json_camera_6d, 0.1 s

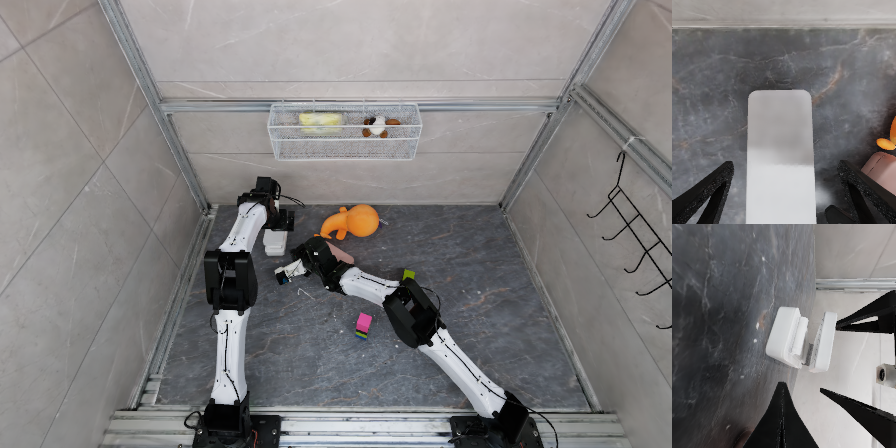R -144 94 1056, -66 -22 72, -29 -81 -51, 0. L -206 7 1073, 1 27 96, 100 0 -1, 94. Camera 901, -1 -65 -76
{"right": {"position": [-0.144, 0.094, 1.056], "rotation": [-0.696, 0.546, -0.466, -0.289, -0.808, -0.514], "gripper": 0.000}, "left": {"position": [-0.206, 0.007, 1.073], "rotation": [-0.001, -0.964, 0.265, 1.000, -0.004, -0.010], "gripper": 0.094}}

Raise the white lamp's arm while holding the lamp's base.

{"right": {"position": [-0.148, 0.087, 1.050], "rotation": [-0.696, 0.551, -0.460, -0.279, -0.798, -0.534], "gripper": 0.000}, "left": {"position": [-0.204, 0.005, 1.072], "rotation": [0.004, -0.965, 0.261, 1.000, 0.000, -0.015], "gripper": 0.094}}
